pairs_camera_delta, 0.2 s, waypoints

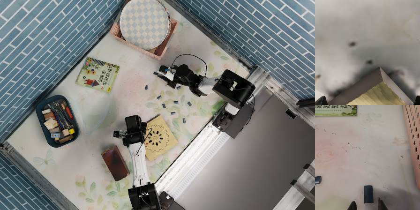R 17 -157 1264, -80 -24 54, 33 -94 8, 24. L -94 155 1251, -2 6 100, 13 -99 7, 94. Camera 1283, 0 -9 -100

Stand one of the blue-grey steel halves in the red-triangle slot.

R: position x=+0 y=+0 z=-1 rotation rx=-0.4 ry=+0.6 rz=-0.5 grip=-1 | L: position x=+4 y=+11 z=+1 rotation rx=-2.3 ry=+1.6 rz=+0.9
